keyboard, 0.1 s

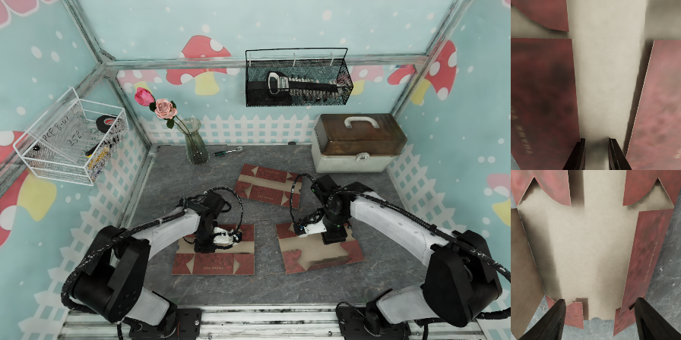R 231 711 294, 1 100 3, -16 -3 99, 63. L -162 778 278, -1 100 2, 1 2 -100, 19. Camera 797, 0 78 62, 100 0 0

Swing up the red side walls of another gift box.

R> f1 w7 i4 j1 x1 L> s1 z15
